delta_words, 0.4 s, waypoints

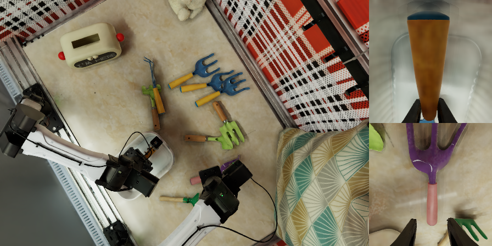R 92 807 -142, 2 100 0, 30 0 -95, 38. L -148 846 -79, 13 99 9, 71 -3 -70, 18. Camera 892, 0 100 6, 100 0 0

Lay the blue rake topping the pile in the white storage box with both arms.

R right 4 down 38 near 4 tipnear 1 tipleft 2 open 1 L right 1 down 1 near 1 tipaway 0 open 14
